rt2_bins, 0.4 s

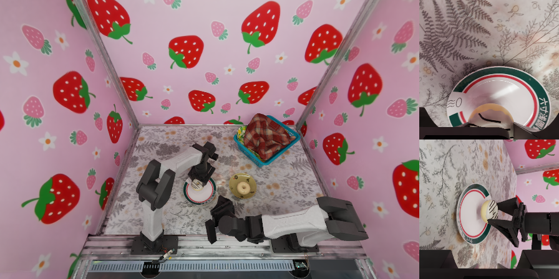R 159 12 118, 71 53 -46, 47 12 87, 29. L 272 126 55, 6 -2 -100, -50 -87 -1, 57. Camera -127 72 890, 64 -1 -77, -1 -100 0

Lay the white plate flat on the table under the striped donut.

0 129 128 128 128 128 128 158 128 128 118 128 127 128 79
